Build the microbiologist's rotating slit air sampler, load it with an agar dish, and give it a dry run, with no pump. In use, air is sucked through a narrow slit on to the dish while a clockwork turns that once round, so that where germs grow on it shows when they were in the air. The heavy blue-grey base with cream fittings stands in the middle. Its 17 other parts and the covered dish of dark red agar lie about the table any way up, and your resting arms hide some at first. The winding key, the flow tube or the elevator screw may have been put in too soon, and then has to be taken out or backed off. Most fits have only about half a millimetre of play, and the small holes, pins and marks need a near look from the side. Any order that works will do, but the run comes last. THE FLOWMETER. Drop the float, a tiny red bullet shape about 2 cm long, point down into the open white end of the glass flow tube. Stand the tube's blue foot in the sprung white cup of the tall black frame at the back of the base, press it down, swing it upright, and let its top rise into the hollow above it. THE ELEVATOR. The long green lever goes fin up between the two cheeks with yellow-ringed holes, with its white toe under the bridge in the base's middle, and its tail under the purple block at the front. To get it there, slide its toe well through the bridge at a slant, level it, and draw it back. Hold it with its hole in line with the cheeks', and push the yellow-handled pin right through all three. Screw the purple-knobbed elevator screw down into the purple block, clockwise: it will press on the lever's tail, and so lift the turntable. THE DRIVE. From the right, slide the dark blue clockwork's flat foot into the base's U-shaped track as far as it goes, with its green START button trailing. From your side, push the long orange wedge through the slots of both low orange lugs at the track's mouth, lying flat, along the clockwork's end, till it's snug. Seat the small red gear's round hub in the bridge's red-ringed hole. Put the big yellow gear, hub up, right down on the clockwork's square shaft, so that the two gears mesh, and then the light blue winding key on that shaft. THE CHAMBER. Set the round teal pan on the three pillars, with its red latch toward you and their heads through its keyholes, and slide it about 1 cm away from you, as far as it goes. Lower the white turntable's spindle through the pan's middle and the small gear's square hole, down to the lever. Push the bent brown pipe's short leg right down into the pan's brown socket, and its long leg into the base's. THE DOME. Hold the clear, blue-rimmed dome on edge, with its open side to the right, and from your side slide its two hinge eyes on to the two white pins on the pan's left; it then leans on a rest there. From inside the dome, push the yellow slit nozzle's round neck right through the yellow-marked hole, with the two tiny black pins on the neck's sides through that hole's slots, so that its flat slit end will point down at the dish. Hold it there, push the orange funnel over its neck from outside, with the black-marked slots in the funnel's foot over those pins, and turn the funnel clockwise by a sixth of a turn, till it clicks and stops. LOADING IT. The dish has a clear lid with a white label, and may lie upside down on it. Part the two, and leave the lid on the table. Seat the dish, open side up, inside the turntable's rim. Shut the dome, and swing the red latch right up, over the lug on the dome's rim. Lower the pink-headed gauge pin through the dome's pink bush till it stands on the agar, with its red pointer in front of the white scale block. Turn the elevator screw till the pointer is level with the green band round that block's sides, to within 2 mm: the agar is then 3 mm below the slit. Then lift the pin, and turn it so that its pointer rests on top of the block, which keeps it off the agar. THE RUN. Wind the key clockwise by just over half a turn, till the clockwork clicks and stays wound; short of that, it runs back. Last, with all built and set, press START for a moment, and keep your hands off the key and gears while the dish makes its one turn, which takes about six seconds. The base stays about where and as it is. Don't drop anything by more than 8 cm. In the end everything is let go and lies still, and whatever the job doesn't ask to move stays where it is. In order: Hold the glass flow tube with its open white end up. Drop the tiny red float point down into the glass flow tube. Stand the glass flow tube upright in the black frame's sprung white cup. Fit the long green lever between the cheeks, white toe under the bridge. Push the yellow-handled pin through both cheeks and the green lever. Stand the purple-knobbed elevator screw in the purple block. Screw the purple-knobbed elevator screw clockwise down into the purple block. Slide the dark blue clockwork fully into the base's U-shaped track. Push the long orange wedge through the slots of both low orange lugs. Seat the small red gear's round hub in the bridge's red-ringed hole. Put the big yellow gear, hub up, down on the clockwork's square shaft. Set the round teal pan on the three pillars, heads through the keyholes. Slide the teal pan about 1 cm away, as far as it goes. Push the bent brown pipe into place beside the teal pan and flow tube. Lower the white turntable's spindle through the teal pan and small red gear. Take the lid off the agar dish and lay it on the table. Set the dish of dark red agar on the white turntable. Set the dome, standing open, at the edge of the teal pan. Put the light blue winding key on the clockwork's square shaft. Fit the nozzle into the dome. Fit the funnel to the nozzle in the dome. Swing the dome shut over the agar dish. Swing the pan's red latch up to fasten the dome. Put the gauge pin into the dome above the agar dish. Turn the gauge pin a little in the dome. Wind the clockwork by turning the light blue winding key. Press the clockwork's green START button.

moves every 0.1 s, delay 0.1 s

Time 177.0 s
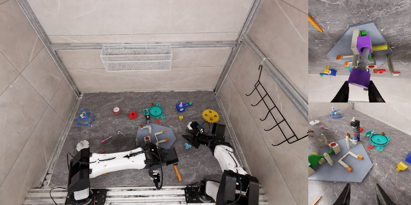C550 R544690346426542553558500581039 L500693318501586552400503496028

L494507499
L494508499
L494508499
L494509499499500503500
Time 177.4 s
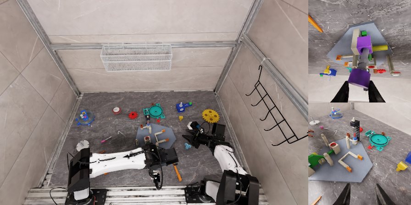C550 R544690346426542553558500581039 L501693318501585552400503496028

L494509499499500503500
L497506499
L497507499
L497509499
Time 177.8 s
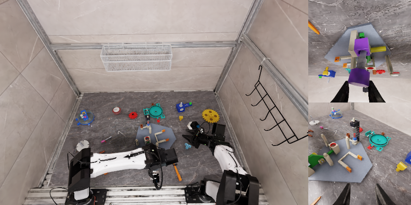C550 R544690346426541553558499581039 L500695318499586552400501496028

L497509499
L498508499
L498508499
L499508499
L499508499
L499508499
L499508499
L499508499
L500504500
L500499501
L499499502499499497500
L498498502498499493500
L498498503497499490500
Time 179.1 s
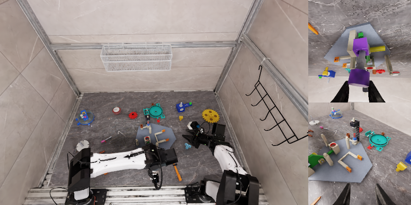C550 R544690346426541553558499581039 L499695318499586552400501496028

L497498503496499488500
L500498503497499490500
L505498502499500492500
L508499500500501494500
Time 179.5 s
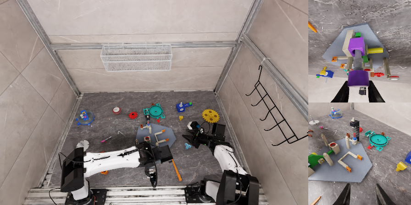C550 R544690346426542553558499581039 L496695319503587549400507494028

L508500500500501494500
L508502500500501494500
L508504500500501494500
L508506500500500495500
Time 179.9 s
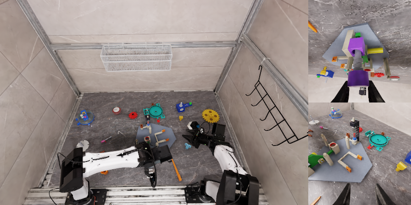C550 R544690346426542553558499581039 L496695319504587549400507495028

L509508500500500495500
L509508500499500495500
L509507500499500495500
L509507500499500495500
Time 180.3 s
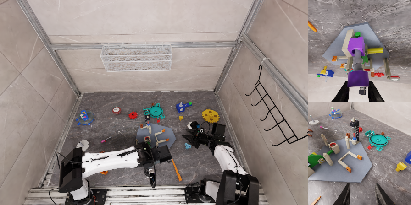C550 R544690346426542553558499581039 L496695319504587549400508495028

L509507499499500495500
L509507499499500495500
L509507499499500495500
L509507499499500496500
L509506499499500496500
L510504499499500498500
L510501499500499500500
L510501499
L509501499
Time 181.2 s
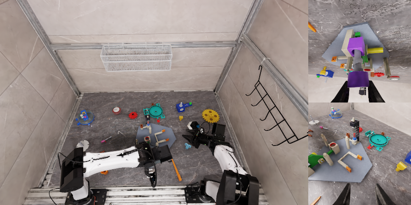C550 R544690346426542553558499581039 L496695319503587549400506495028

L508502499501500497500
L508502498501500497500
L508503498501500497500
L508502499501500497500
L508502498501500497500
L508503498501500497500
L508502498501500497500
L508502498501500497500
L508502499501500497500
L508503499501500497500
L508499499501500497500
L508496498501500497500
L508496499501500497500
L508496499501500497500
L508496499501500497500
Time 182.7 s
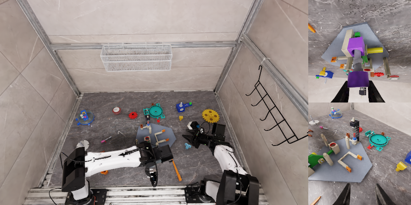C550 R544690346426542553558499581039 L496695319502587549400505495028

L508496498501500497500
L508496499501500496500
L508496499501500496500
L507496500501499496500
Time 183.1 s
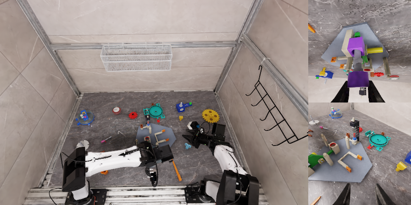C550 R544690346426542553558499581039 L496695319502587549400505495028

L507496500501499496500
L507496501501499497500
L507497501501500497500
L506497501501500497500
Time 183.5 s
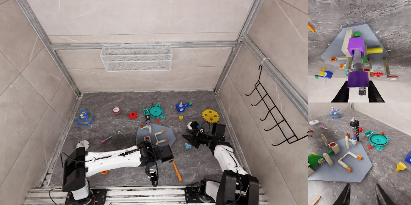C550 R544690346426542553559499581039 L496695319501587549400505494028

L506497501501500496500
L506497501501500497500
L506497501501500497500
L506497501501500497500
L506497501501500497500
L506497501501500497500
L505497501501500497500
L504497502
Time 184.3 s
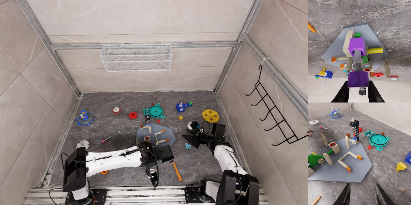C550 R544690346426542553559499581039 L497695319501587549400505494028

L504497501
L503497501
L503497501
L503498501
L503498501
L503498501
L503498501
L503498501
L504496501502500502500
L505495501504500505500
L505496500505499509500
L503499501506499512500
L501502501504499509500
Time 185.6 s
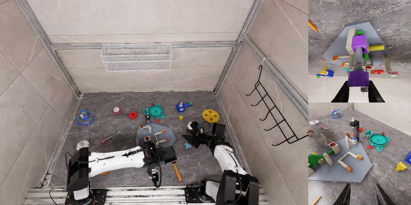C550 R544690346426542553559499581039 L499694319498586551400501494028

L499502501503499505500
L498502502502499503500
L498502502501499503500
L498502502501499503500
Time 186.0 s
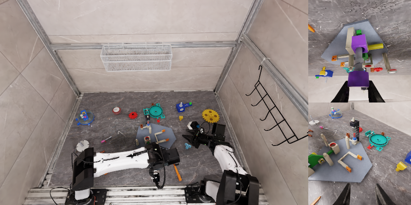C550 R544690346426542553559499581039 L499694319494585553400497494028

L498502502501499503500
L498502502
L498502502
L497502502
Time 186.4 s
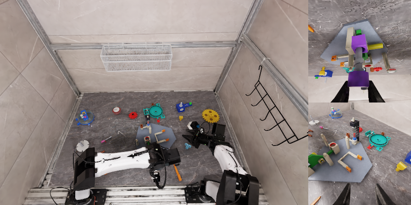C550 R544690346426542553559499581039 L499694319493585553400496493028

L497502501
L497501501
L498501501
L498501501
L498501500
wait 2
L497501500501500498500
L496502500501500496500
L495503500501500496500
L496504499499500497500
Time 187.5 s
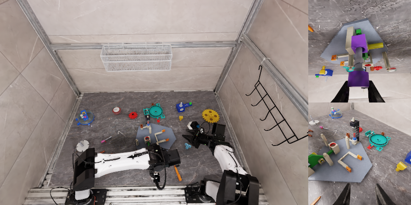C550 R544690346426542553559499581039 L499694319494583555400497494028

L497505499
L497506499
L497508499
L497509499
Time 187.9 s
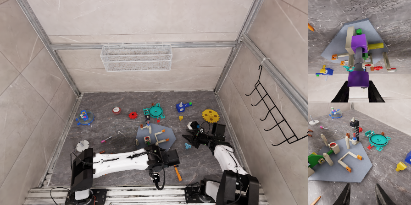C550 R544690346426542553559499581039 L499694319495583555400498494028

L497510499
L497511499
L497512499
L497514499
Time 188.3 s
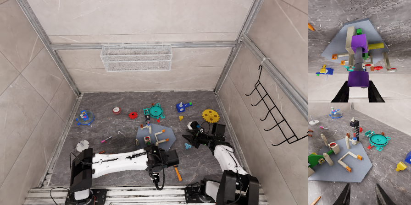C550 R544690346426542553559499581039 L499694319495583556400499494028

L498513498497500500500
L498513497496500500500
L498513496496500500500
L498513496496500500500
L498513496496500500500
L498513496496500500500
L498513496495500500500
L498513496495500500500
L497508496495497500500
L497504496495494500500
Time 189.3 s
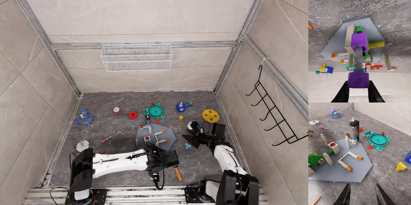C550 R544690346426542553559499581039 L499694320495582557400499493028

L497504496495488500500
L497504495495484500500
L496505495496480499500
L495506495496477498500
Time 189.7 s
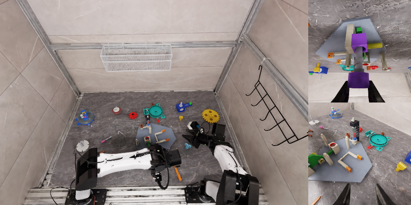C550 R544690346426542553559499581039 L499694320488582556401497483028

L496506495496476498500
L497507495496475497500
L497508495496474497500
L497508495497473496500
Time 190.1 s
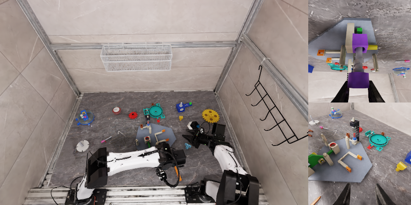C550 R544690346426542553559499581039 L498694319476582553407496463028

L497508496497479496500
L498508496497486496500
L500508497497491496500
L502507497496494496500
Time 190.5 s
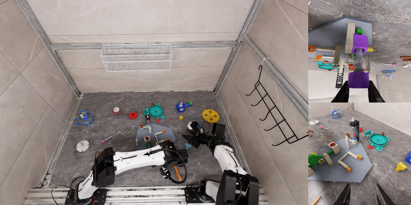C550 R544690346426542553559499581039 L497695319468582548415497448028

L502504497497496496500
L502501497497497496500
L503500498497498497500
L503500498498499497500
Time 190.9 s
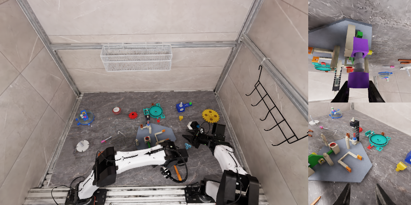C550 R544690346426542553559499581039 L497697319467582546417498445028

L503499498
L503499498
L503499498
L502499498
L502499498
L501499498
L501499498
L501499499
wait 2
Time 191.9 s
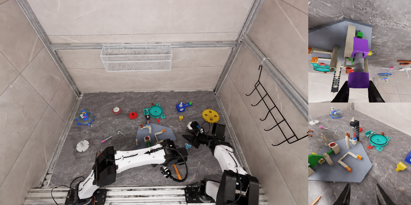C550 R544690346426542553559499581039 L497697319467583545417498444028

L501498499
hold
L501498500
L501498500
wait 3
L501498500500501500522
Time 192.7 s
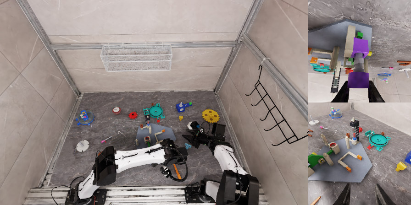C550 R544690346426542553559499581039 L497697319467584544417498444028

L501498500500501500522
L496497501501501503514
L490497502502501506500
L489497502502501506500
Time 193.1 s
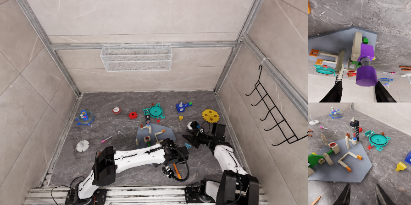C550 R544690346426542553559499581039 L500697318473586542418502443049

L490497502502501506500
L490497502502501506500
L491498502501501505500
L494499501501500503500
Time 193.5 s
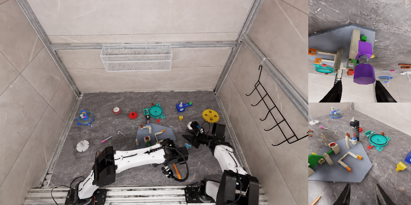C550 R544690346426542553559499581039 L499697319470585543417500444049

L497500500
L498501500
hold
hold
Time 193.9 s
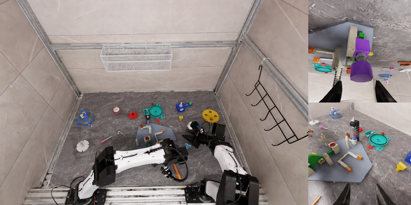C550 R544690346426542553559499581039 L497696319469584544417499444049

hold
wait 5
L503495497
L505491493
L507483490500498498500
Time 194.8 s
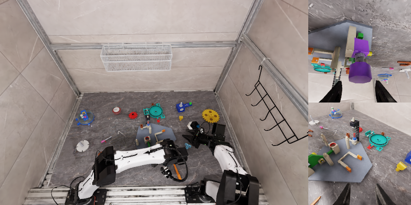C550 R544690346426542553559499581039 L497696318468584544417498444049

L508479488500495497500
L503486491503481491500
L496495493504468487500
L489502494504458485500
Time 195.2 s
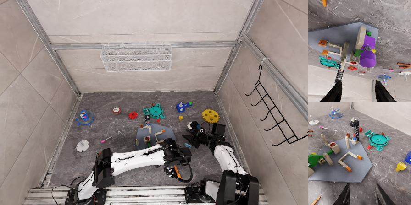C550 R544690346426542553559499581039 L502689316475585546422511438049

L489502494504454482500
L490501494505452480500
L490499496505450479500
L490498497506449479500
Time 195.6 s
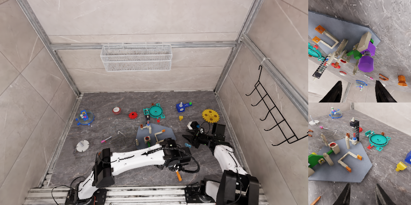C550 R544690346426542553559499581039 L501690314475588541457527414049

L491498498506448479500
L493500498506448479500
L494501499505448479500
L496501499505448479500
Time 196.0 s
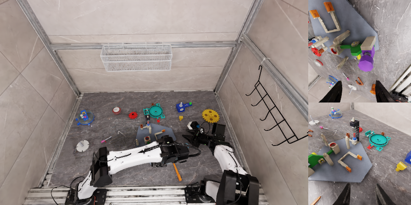C550 R544690346426542553559499581039 L500689314476590535507538408049

L499501500506448479500
L501502501506448479500
L503503501506448479500
L504504502506447479500
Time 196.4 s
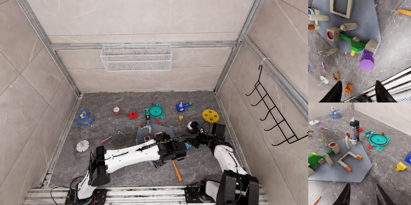C550 R544690346426542553559499581039 L498689313477593530555538426049

L506503503506447479500
L507504503505446479500
L507504503505446480500
L508505503504445480500
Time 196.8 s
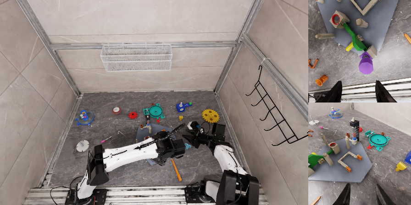C550 R544690346426542553559499581039 L498689313480595525589528465049

L508505503504445481500
L508505503504445481500
L509506503503445482500
L511506505503451483500
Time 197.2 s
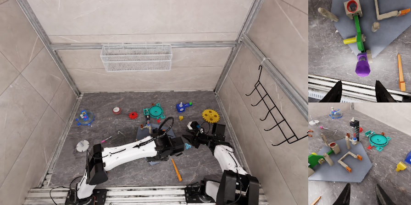C550 R544690346426542553559499581039 L500690313484597520598513515049

L514506507502457484500
L507512506501470490500
L499518505500481495500
L497515504499490498500
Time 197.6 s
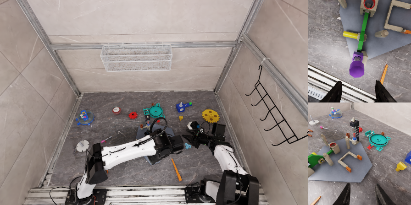C550 R544690346426542553559499581039 L501692313488598518587501550049

L501508505499494498500
L506501506500497496500
L505501505500498497500
L504501505500498497500
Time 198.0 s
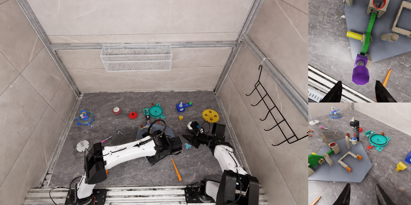C550 R544690346426542553559499581039 L500695313487598517584502554049

L503501505500498498500
L502501504
L502500502
L502500501
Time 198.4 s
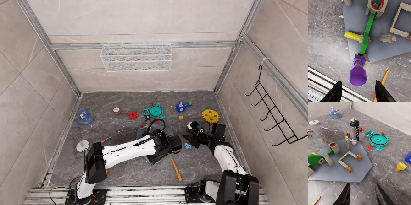C550 R544690346426542553559499581039 L500695315488598517583500556049

hold
hold
hold
hold
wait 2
